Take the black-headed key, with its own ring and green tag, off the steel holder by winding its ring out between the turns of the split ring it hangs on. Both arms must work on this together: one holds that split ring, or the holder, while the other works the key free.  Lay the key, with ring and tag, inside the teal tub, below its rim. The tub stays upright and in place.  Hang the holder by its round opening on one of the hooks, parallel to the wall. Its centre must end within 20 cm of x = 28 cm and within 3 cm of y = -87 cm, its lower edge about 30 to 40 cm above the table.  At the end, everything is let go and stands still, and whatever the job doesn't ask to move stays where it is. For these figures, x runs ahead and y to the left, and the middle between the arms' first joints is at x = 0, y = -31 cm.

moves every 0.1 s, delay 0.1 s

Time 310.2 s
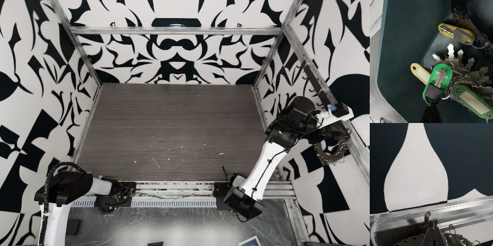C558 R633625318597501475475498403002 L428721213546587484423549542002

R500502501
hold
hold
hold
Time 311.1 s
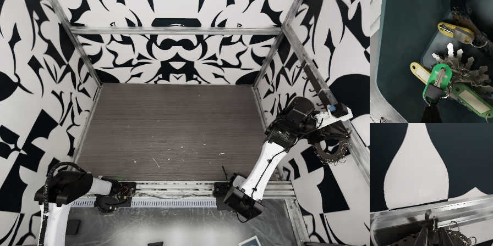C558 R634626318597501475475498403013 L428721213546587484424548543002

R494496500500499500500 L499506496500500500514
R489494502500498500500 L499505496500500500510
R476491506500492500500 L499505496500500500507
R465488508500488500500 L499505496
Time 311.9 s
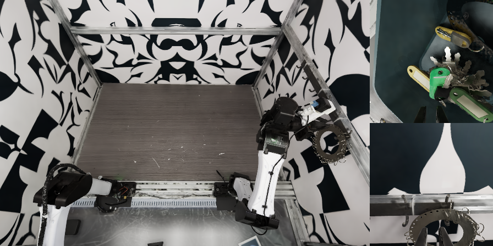C558 R619622326600500501501499400013 L426722212546587484424548543012

R482496493498492500500 L492473506
R493497493 L493468509
R500498493497504500500 L494469511
R500498495498503500500 L496471512
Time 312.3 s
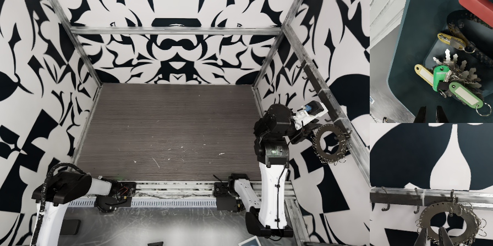C558 R612621325599500513513500401013 L423715210546587482424549543012

R500497496 L499474513
R501497496 L500477512
R500498498 L501480511
L500482510
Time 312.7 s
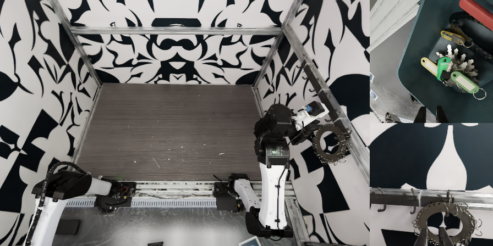C558 R613621324599500511511500401013 L422709211546587483424549543012

L500483509
L500483509
L500484508
L501484508
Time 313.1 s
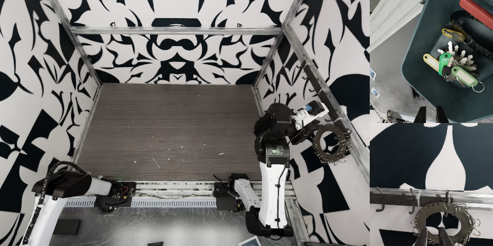C558 R613621324599500510510498401013 L421705211546587483424548543012

L501487508
L501490507
L502492507
L502492506
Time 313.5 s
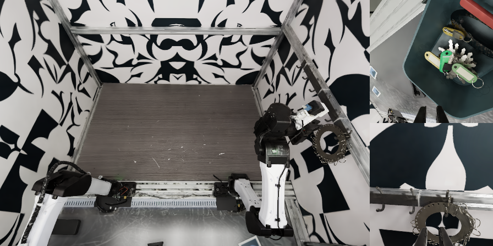C558 R613621324599500510510498401013 L421703212546587484424548543012

L502492506
L502493505
L502493505
L501496503
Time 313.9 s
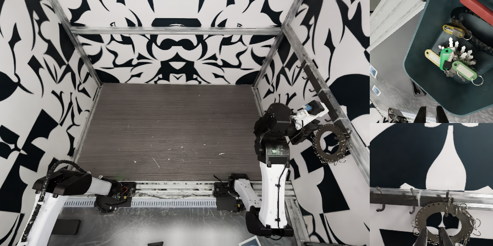C558 R613621324599500511511498401013 L421702213546587484424548543012

L501498502
hold
hold
hold
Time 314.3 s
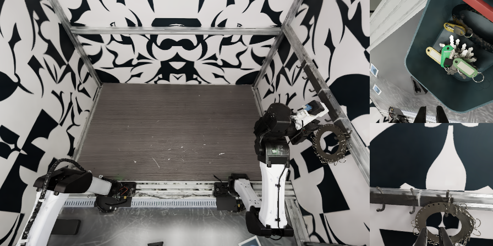C558 R613621324599500511511498401013 L421701214546587484424549543012

hold
hold
hold
hold
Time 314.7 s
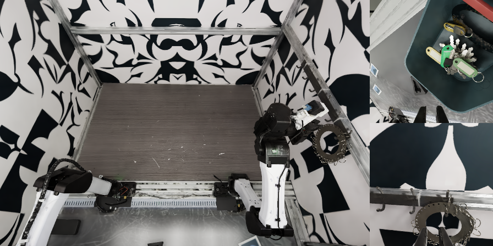C558 R613621324599500511511498401013 L421701214546587484424549543012

hold
hold
hold
hold
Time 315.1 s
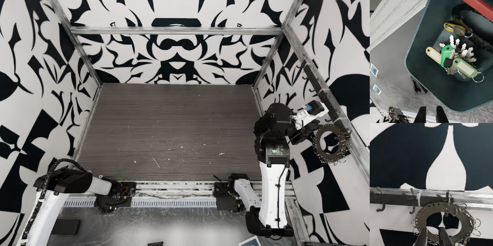C558 R613621324599500511511498401013 L421701214546587484424549543012

hold
hold
hold
hold
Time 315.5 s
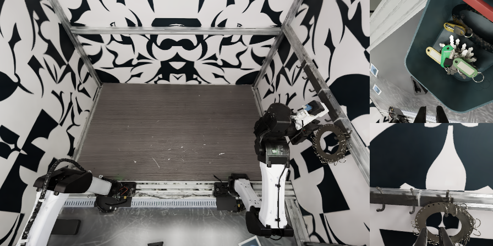C558 R613621324599500511511498401013 L421701214546587484424549543012

done
